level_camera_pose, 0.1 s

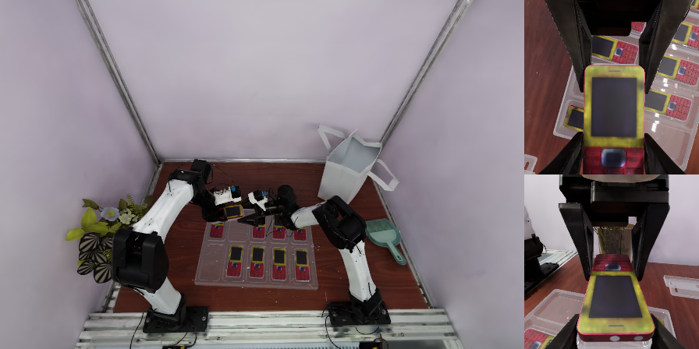R -62 752 446, -98 1 -21, -21 1 98, 54. L -122 730 433, 45 89 9, 23 -2 -97, 53. Camera 903, 2 76 65, 100 -3 0
R484688362402501479479501598054 L470682358545589509523498403053

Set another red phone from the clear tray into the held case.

R484688362402501478478501598013 L470682358545589510523499403072
